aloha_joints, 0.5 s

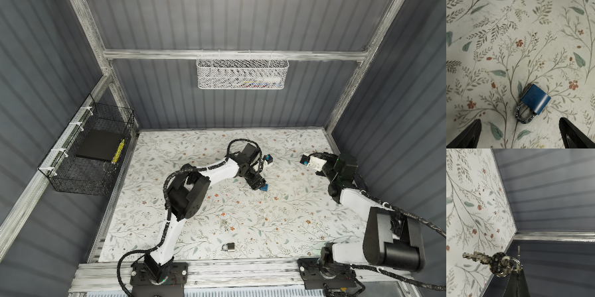R joints -12 77 33 25 -8 -81, 405 -362 182, 95 -5 -31, 29 -23 93, 1. L joints -43 124 94 -26 15 18, 365 -96 68, 21 -54 -81, -91 -41 4, 86. Camera -151 86 890, 65 -2 -76, -3 -100 1
[-0.749, 2.171, 1.634, -0.451, 0.257, 0.310, 0.92, -0.208, 1.339, 0.582, 0.445, -0.135, -1.411, 0.01]

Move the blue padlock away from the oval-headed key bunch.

[-0.659, 2.398, 1.956, -0.754, 0.686, 1.001, 0.65, -0.208, 1.339, 0.582, 0.445, -0.135, -1.411, 0.00]
